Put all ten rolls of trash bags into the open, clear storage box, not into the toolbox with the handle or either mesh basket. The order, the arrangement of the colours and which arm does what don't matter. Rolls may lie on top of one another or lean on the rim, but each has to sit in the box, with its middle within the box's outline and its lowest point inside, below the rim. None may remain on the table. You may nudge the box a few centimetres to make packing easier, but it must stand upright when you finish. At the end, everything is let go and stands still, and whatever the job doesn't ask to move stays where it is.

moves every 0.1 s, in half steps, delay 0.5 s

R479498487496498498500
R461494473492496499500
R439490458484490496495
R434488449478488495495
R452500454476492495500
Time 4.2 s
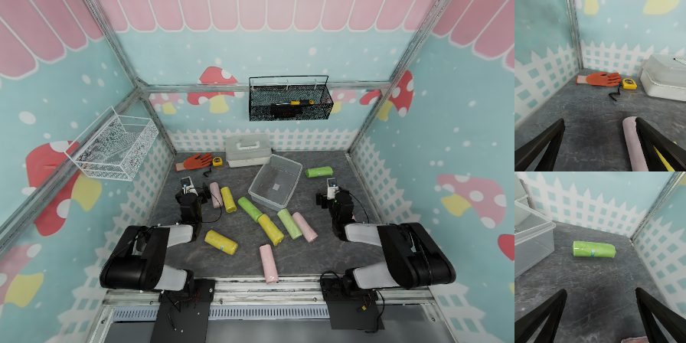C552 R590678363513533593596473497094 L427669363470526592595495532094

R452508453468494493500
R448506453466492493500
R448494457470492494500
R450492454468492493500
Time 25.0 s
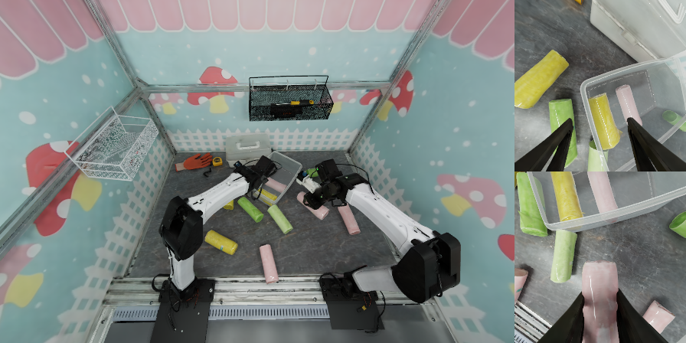C552 R556667341474592528575501566037 L496668364497585553575467557073

R478478564511482489490 L480482492507534494500
R476480564511482489490 L480484490507536494500
R469476580513480490490 L470490483506538496500
R474482563510482491490 L481486488507532494500
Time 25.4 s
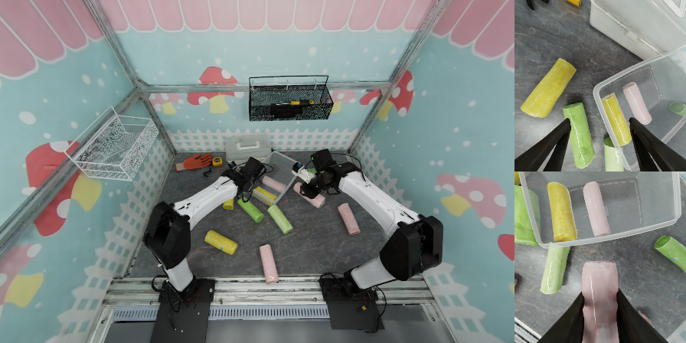C552 R554664352475592531570495571037 L490668362502585552582469548078

R475486561508480490490 L483486489507534494500
R474488563509480489490 L483488489507538494500
R469488580512478487490 L472492484507540494500
R475494561509482489490 L481488488507534494500
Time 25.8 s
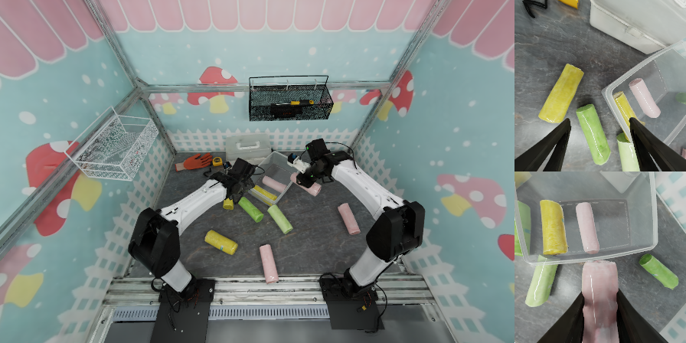C552 R551661364477591535565488575037 L483669360507586551587470538078

R474504559507482488490 L481488488509536493500
R474510559507482488490 L479492487509538493500
R472512569509480489490 L469498485509538495500
R475514557508482490490 L477494488509534495500
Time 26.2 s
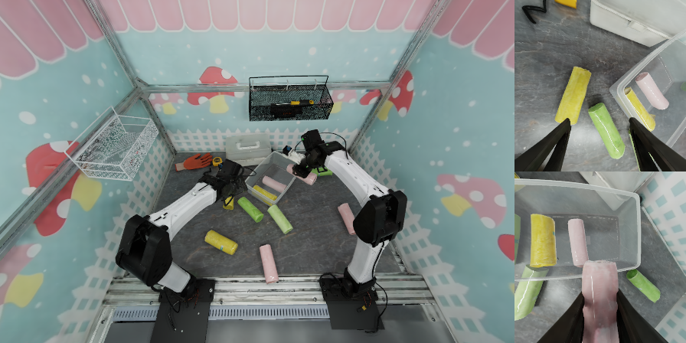C552 R548658376477589539559481579037 L477669358512586549591471528078

R479522541503486493490 L493498495511530494500
R483522530502488494490 L501504498509526493500
R485522526502490494490 L504508500510520491500
R486522523502492494490 L503504503510516491500
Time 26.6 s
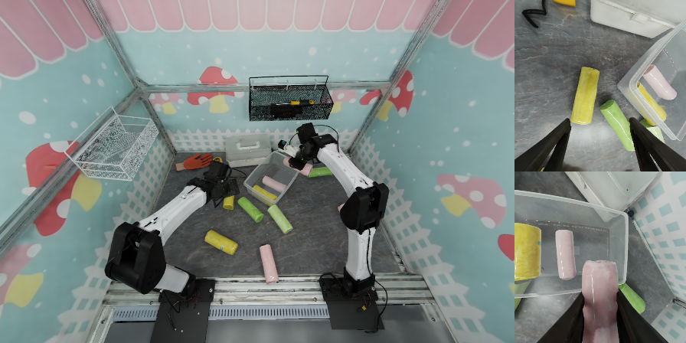C552 R545659388478588542553474581037 L469671356517587547594472518078

R487518521503492497490 L507502505510514491500
R488514519503494497490 L507498505510514491500
R487512521503494497490 L506500507510512491500
R485510522505494498490 L505502504509512493500
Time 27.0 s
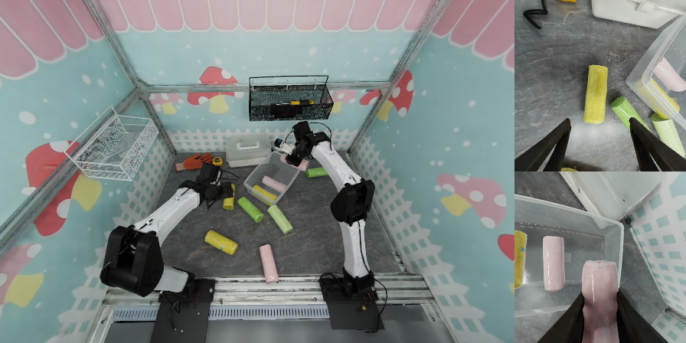C552 R543662395479588543548471583037 L465673355520587545596473509078

R487514521503494497490 L505504504507512492500
R490512515503494499490 L509502504507512492500
R488506513 L511498505507510492500
R488504508 L512498503507510492500
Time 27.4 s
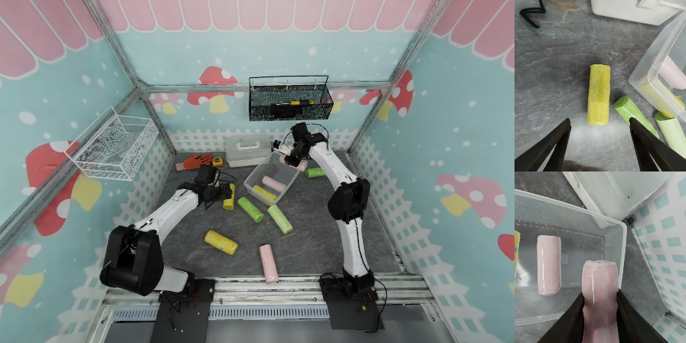C552 R543665397479588542546471584037 L463675355522587545596472507078

R488502508 L512498503506508491500
R488502508 L513498501506508491500
R488502508 L513498501506508491500
R489502506 L510498502505508493500
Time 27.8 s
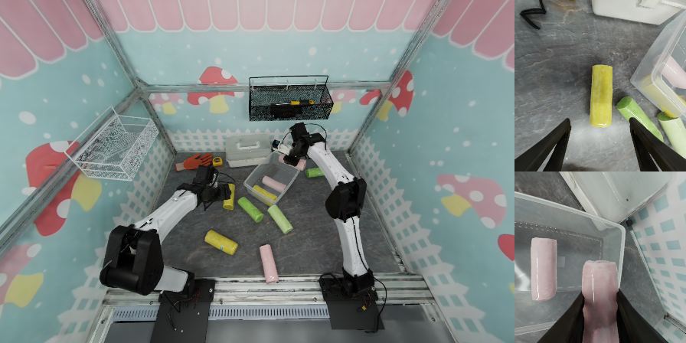C552 R542667399479588543545470584037 L462676355523586545596472505078

R494500504 L507494503504506495500
R497498503 L505490504
R497498501 L502494501
R497498501 L500494500
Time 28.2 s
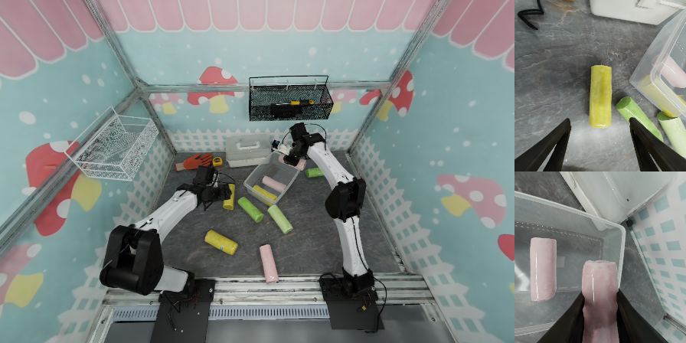C552 R542667400479588543544470584037 L463677355524586546596471504078

L498496499
L498496499
hold
hold
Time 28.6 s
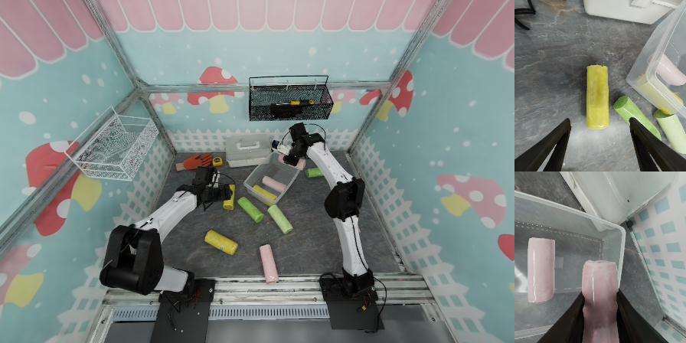C552 R542667400479588543543469585037 L464677355528584546595469500078

hold
hold
hold
hold
R491500518503508497490 L504520510
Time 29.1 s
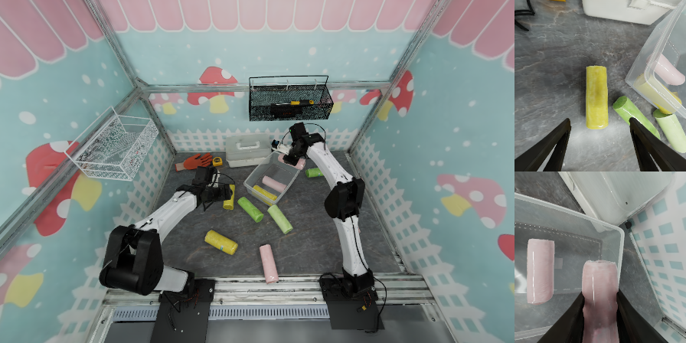C552 R541667401479587544543469584037 L464676355528584546595468500078

R480500537508516497490 L509540521
R482510534508516497490 L515566532
R491528511502514496490 L520592536
R503532493496512494490 L518584531
R506530502505514498490 L517570533
R502522516517516500490 L518558535
